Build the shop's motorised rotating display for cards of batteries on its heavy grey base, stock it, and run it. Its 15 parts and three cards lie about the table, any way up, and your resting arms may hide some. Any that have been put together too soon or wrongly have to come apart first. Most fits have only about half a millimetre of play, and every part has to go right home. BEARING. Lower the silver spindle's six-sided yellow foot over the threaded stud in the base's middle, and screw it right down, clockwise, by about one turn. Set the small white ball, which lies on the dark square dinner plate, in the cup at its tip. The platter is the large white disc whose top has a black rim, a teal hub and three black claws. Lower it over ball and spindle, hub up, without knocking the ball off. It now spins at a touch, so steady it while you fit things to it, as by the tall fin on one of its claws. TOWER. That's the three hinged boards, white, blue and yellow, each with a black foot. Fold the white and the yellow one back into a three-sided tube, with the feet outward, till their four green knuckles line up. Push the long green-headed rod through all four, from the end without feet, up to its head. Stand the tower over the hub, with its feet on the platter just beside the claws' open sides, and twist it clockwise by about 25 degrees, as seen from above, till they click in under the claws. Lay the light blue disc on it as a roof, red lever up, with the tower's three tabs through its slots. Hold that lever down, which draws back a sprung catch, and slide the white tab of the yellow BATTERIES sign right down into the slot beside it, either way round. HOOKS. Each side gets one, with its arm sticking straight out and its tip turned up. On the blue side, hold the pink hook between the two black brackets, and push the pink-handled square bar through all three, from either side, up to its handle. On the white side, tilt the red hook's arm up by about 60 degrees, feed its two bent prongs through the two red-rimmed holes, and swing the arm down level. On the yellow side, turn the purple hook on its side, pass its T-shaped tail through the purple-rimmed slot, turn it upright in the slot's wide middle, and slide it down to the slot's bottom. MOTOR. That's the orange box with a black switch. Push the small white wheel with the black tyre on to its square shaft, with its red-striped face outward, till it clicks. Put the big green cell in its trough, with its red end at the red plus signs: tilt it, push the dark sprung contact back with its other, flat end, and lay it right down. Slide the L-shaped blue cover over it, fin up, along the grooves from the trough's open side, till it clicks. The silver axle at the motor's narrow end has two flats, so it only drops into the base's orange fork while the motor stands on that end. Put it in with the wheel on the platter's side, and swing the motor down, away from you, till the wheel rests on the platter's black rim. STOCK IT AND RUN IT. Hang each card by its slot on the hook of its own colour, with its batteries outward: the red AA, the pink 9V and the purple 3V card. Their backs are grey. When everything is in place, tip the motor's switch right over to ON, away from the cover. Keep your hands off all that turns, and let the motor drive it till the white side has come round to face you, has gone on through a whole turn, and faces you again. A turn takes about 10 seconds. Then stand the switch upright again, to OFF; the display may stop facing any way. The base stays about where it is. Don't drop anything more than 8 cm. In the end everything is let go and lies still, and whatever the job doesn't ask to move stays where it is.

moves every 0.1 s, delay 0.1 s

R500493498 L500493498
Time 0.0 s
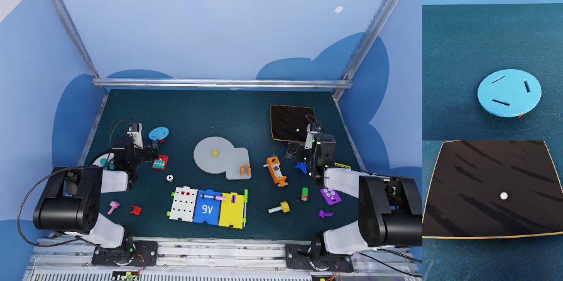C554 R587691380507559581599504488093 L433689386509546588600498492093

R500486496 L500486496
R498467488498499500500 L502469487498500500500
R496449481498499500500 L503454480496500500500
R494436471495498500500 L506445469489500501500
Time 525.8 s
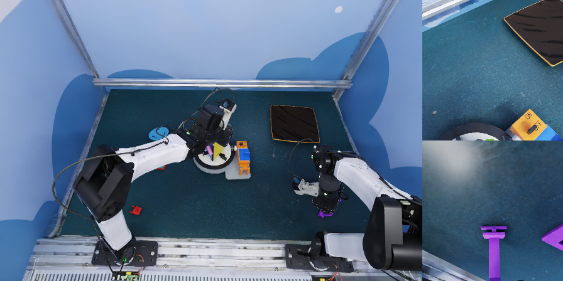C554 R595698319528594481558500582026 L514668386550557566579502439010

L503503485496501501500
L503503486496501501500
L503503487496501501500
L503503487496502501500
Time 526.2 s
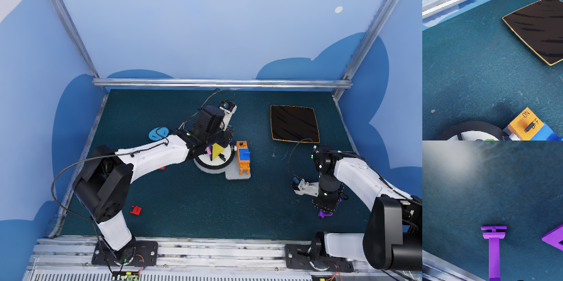C554 R595698319528594481558500582026 L514668385550557566579502439010

L503503487496502501500
L502503489497502501500
L501503492497501501500
L500502496
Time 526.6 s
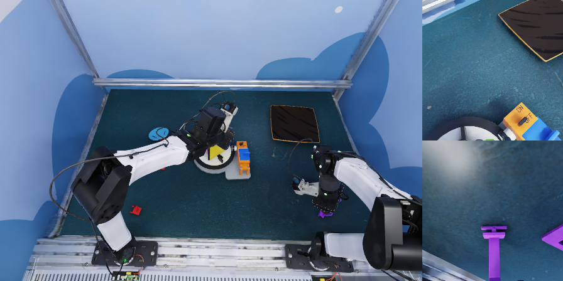C554 R595698319528594481558500582026 L515668383550558564578501438010

L500502498
hold
hold
hold
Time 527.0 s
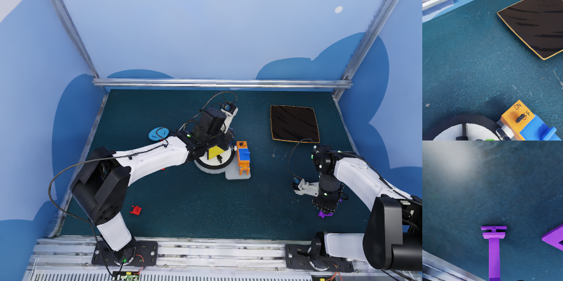C554 R595698319528594481558500582026 L515668382550559564578501438010

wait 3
L500500500500500500514
L501499500501500500514
L502495503503500499514
L502490507505499498506
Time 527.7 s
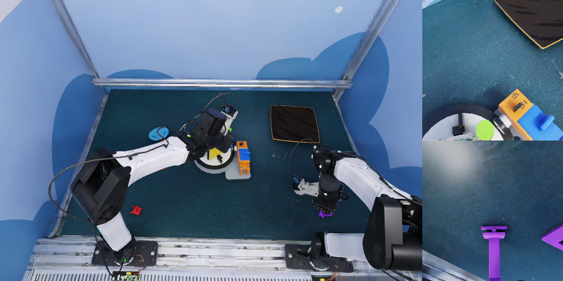C554 R595698319528594481558500582026 L514671380549563560578500437025

L501490507505499498500
L500489507505499498500
L498486503505499498500
L494485498504499498500
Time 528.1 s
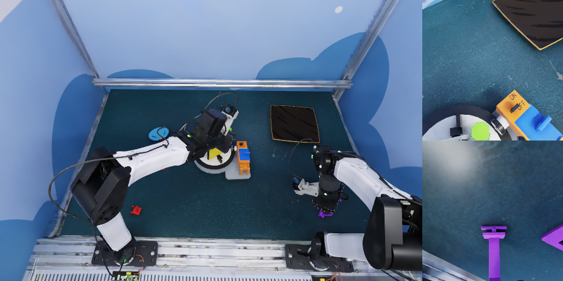C554 R595698319528594481558500582026 L515670380550562560577499437029

L489480492504499498500
L486475487504499498500
L488475488504499499500
L489482490
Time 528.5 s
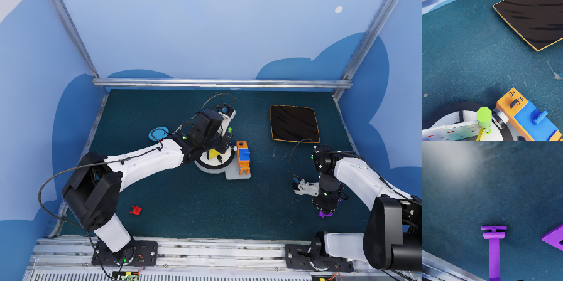C554 R595698319528594481558500582026 L512666377551560562577499437029

L493492494
L494500496
L495500498
L496499499
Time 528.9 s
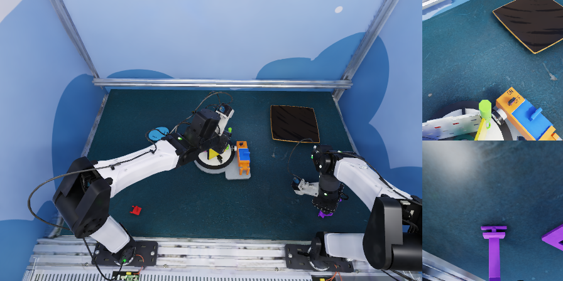C554 R595698319528594481558500582026 L511663375552559562577499436029

L496497500
L497497500
L497497500
L498497500
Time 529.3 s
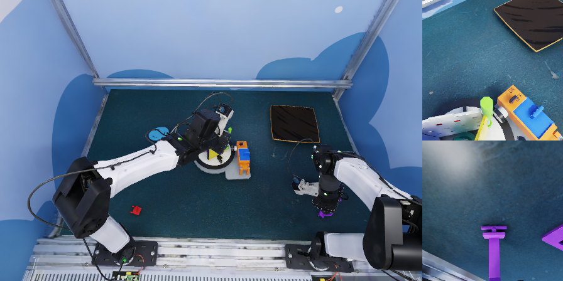C554 R595698319528594481558500582026 L510663375551559562578500437029

L499498500
hold
hold
hold
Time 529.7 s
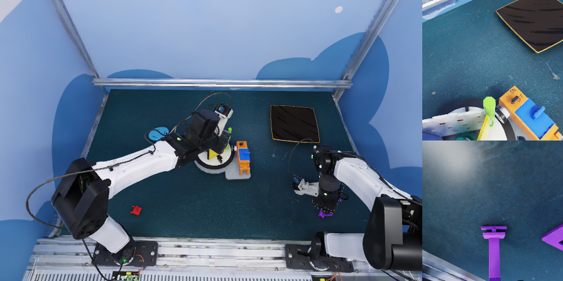C554 R595698319528594481558500582026 L510663375550559563578500438029

R501502499
R502505499
R505512497
R507516498
R506514500
R505512503
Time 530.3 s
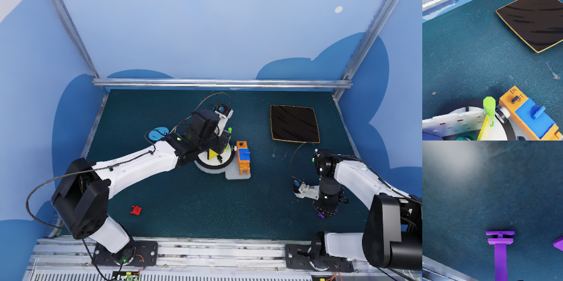C554 R596701316527594479559501581026 L510663375550559563578501437029

R505511504
R505511502
R505510502
R505509503
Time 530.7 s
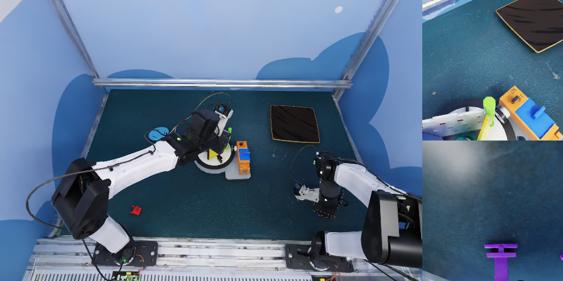C554 R597705316527594479559501581026 L510663375550559563578501437029

R505509503
R504508502
R504506502
R504504503
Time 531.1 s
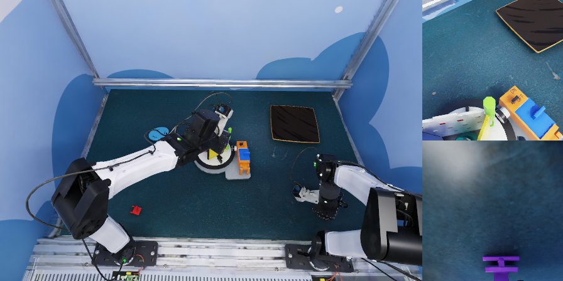C554 R598707316526594480559501581026 L510663375550559563578501437029

R504502503
R503501502
R503501501
R503501501
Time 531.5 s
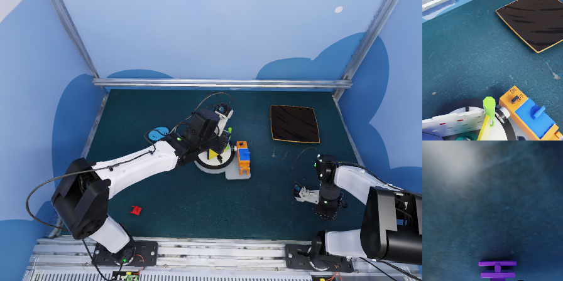C554 R598708316526594480559500581026 L510663375550559563578501437029

R503500501
R502500501
hold
R502500500500500499495
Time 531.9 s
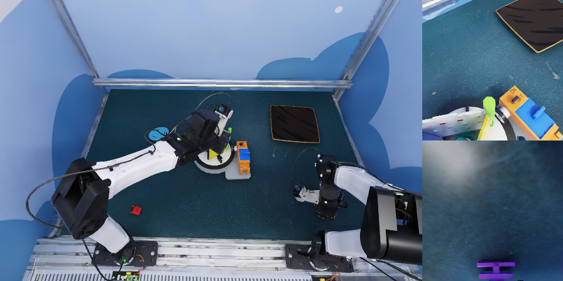C554 R598708316527594481558500581026 L510663375550559563578501437029

R502499500500500499495
R501499500500500499484
R500499500500500499486
R500500500500500500494
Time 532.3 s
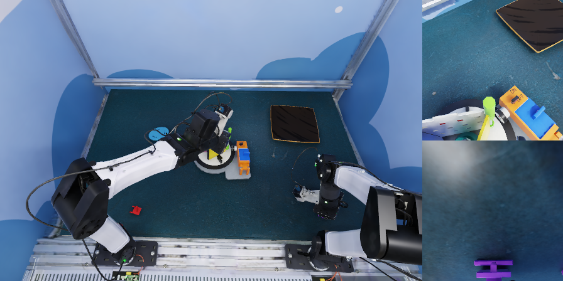C554 R599708316528594481558500582012 L510663375550559563578501437029

hold
hold
hold
R499500500500500500491
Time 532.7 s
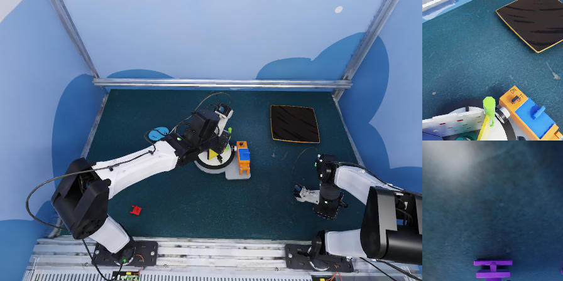C554 R599708316528594481558499582010 L510663375550559563578501437029

R499500500500500500491
R500500500500500500492
R500500500500500500492
R500500500500500500492
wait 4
R500496500
R500492500
R500485500
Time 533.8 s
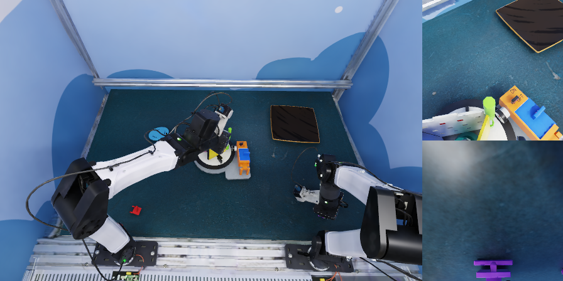C554 R599708316528594481558500582009 L510663375550559563578501437029

R500477501
R500476503
R500478502
R500486499
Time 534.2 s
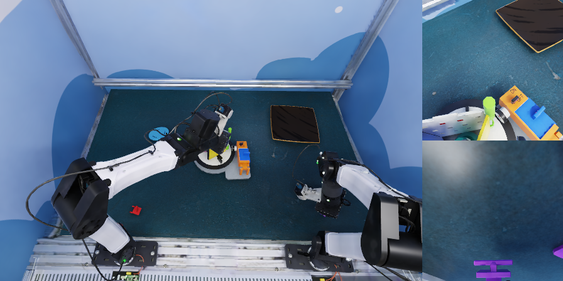C554 R599703316528594481558499582009 L510663375550559563578501437029

R500490499
R500493501
R500493503
R500493504
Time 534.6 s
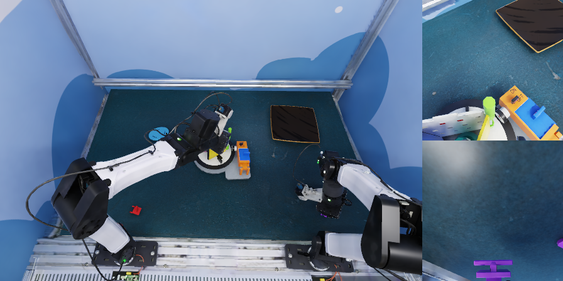C554 R599702315528594479558501582009 L510663375550559563578501437029

R501493504
R501495504
R500497502
hold
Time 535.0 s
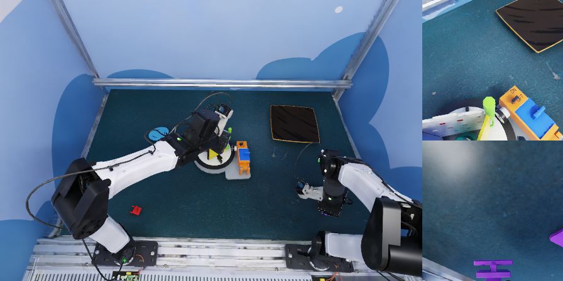C554 R599701316528594481558500582009 L510663375550559563578501437029

hold
hold
hold
R495498503499502502492 L494500498499502500500
R490496505499503504492 L488501496499505501500
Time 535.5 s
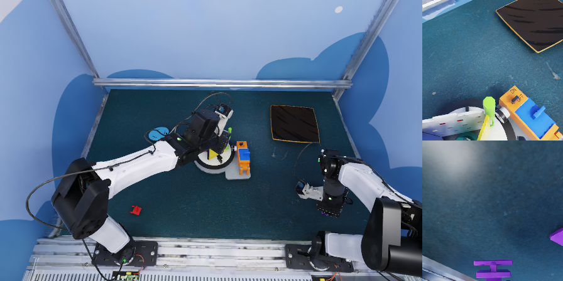C554 R599700316528594480558500582009 L510663375550559563578501437029

R474489511497508512492 L475502487498513503500
R460486514494513519492 L463500481497520504500
R444481518492519528492 L456501473496527505500
R434478519490524533492 L458503467495531506500
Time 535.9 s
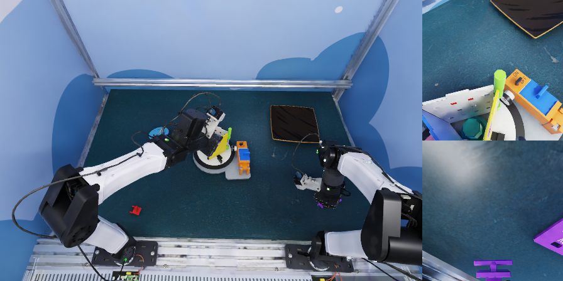C554 R594696323518596479563505578009 L501664373555561557571501430029

R425477518488527538492 L471508467495529505500
R419477518486528541492 L482510469494525504500
R415478519485529543492 L493510476495518503500
R414478522485530544492 L498507483496512502500
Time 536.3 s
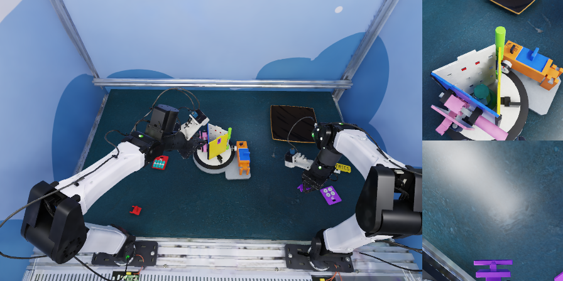C554 R575689333481595475573531562009 L491664368563565542554502416029

R413478526486531545492 L500503488497507501500
R413477530487531545492 L499501493498504500500
R414476536488531546492 L498501495
R415476541489531546492 L498500496
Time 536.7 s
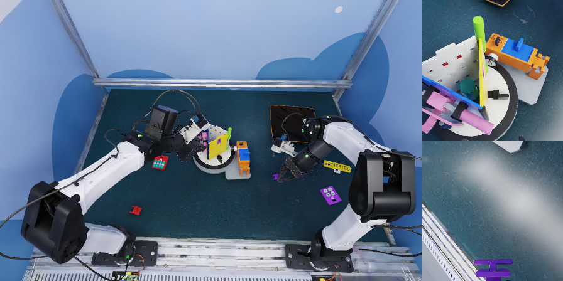C554 R553684341440577477568564537009 L491665365565566536548501412029

R417479543489531547492 L498500497
R418482543489530547492 L498500498
R423480545492528547492
R424472551496528547492
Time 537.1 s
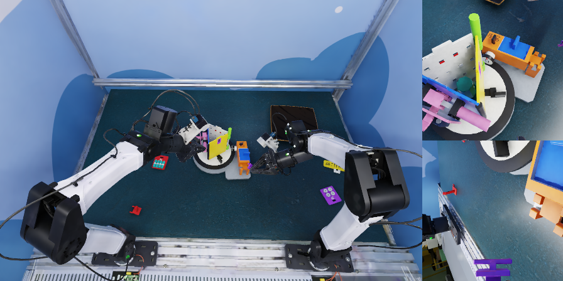C554 R531685350414550492549587510009 L491665364566567535546500411029

R425468549499527547492
R424468543498526548492
R431470533498522545492
R438470524498520543492
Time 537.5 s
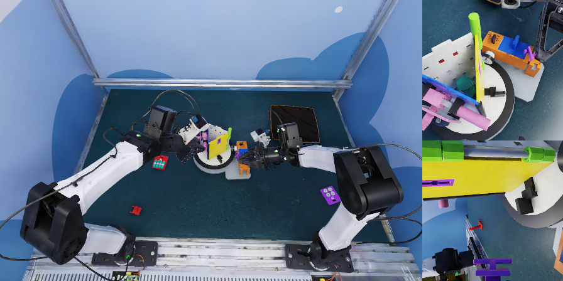C554 R521685361407535507535594502009 L490665364566567534546500411029

R450465517500517538492
R461461511502514535492
R471460505503511530492
R481463501504508525492
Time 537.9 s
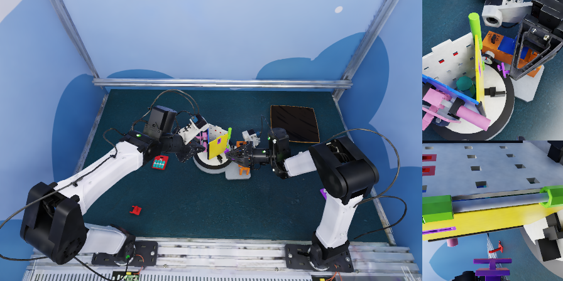C554 R511686366404520517520598494009 L490665364566567534546500411029

R490467500506505519492
R497472501507503513492
R501480500507502508492
R501489498506501505492
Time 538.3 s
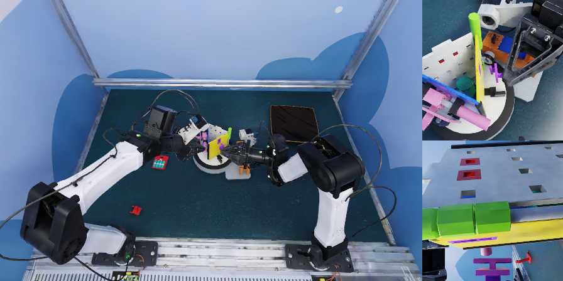C554 R507679367403506522504600494009 L490665364566567534546500411029

R501493497505501504492
R501495497505501503492
R501496497505500503492
R500497498504500502492
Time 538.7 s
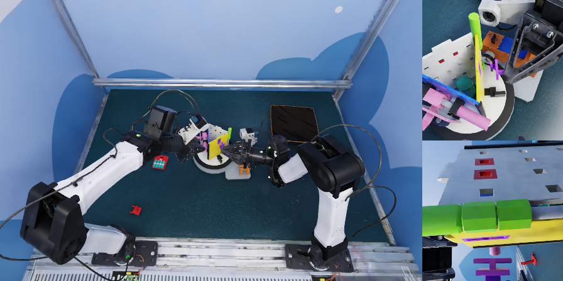C554 R507678367403503523502600495009 L490665364566567534546500411029

R499497499504500502492
R499497499
R499498499
hold
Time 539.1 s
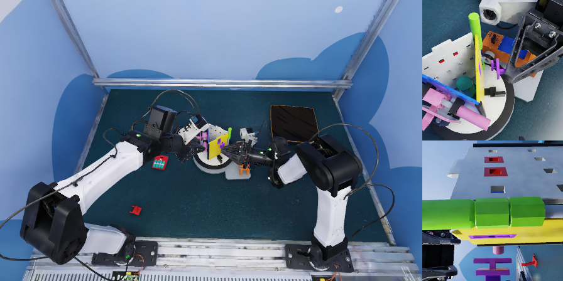C554 R507677366403500523500600499009 L490665364566567534546500411029

hold
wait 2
R500502501
R499502502499499500492
R498502503499498501492
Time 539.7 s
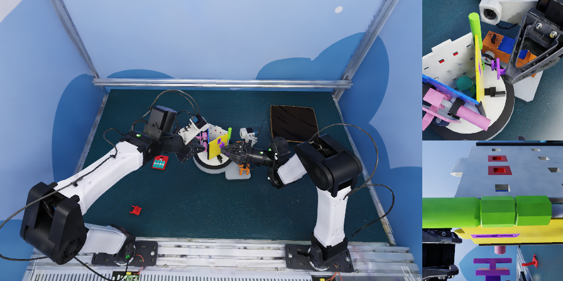C554 R507677366403500523500600499009 L490665364566567534546500411029

R497501504499497502492
R496498505500497502492
R496494505502496503492
R497493503502497502492
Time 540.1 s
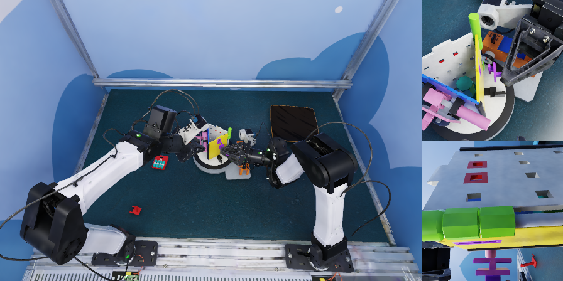C554 R506679367403500523499600496009 L490665364566567534546500411029

R498494501502497502492
R499494500502497501492
R499494500502497501492
R499495500502497501492
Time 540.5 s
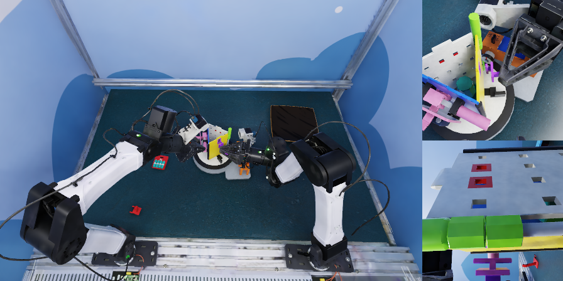C554 R506679368402499522498600497009 L490665364566567534546500411029

R500496501
R500498501
hold
hold
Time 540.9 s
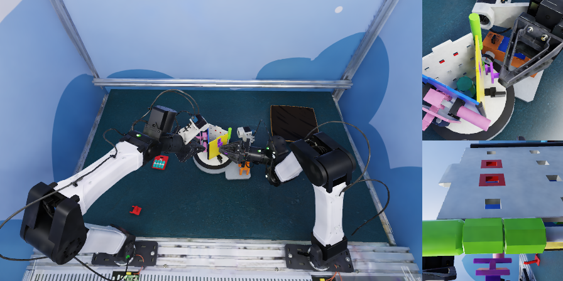C554 R505678368402498519498600498009 L490665364566567535546500411029

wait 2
R500499501
hold
R500499501
R500499502
R500499503
R500499503
R500500503
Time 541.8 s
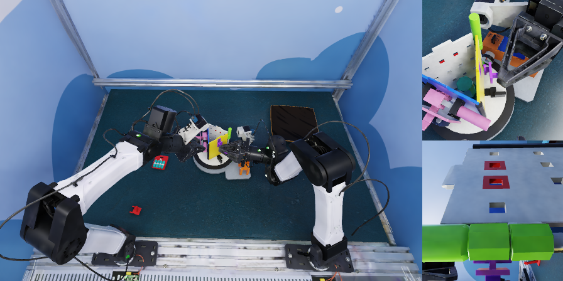C554 R505677368402498519497600499009 L490665364566567535546500411029

R500501502
R501502501
R501502501
R501503501
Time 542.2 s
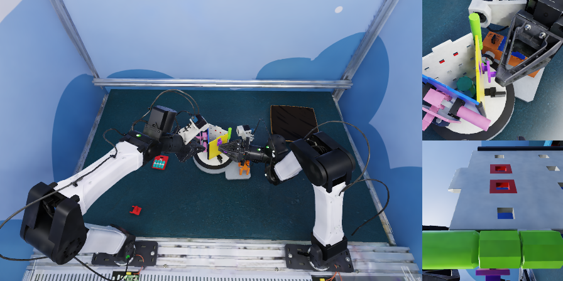C554 R505676368402497519497600500009 L490665364566567535546500411029

R501503501
R501502501
hold
hold
